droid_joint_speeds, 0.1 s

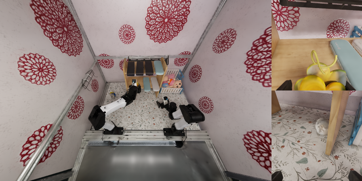R joints 6 91 7 66 -20 -5, 322 -214 86, 86 43 -27, 45 -89 -1, 91. L joints -42 82 58 7 -33 -14, 383 74 289, 96 -16 -22, -14 -99 8, 64. Camera -161 52 878, 63 3 -78, 2 -100 -2

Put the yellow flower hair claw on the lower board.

[0.00, 0.00, 0.00, 0.00, 0.00, 0.00, 0.00, 0.25, 0.48, 0.33, 0.18, 0.19, 0.15, 0.36]
